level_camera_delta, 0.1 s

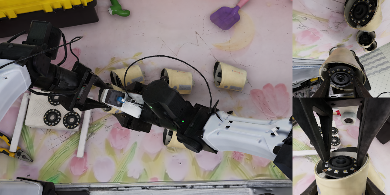R -114 752 252, -78 50 39, 31 -23 92, 63. L -149 716 255, 68 73 -7, 45 -35 82, 40. Camera 861, -6 94 33, 100 7 0

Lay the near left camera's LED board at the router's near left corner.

R500500500500500500459 L502501499500500500499
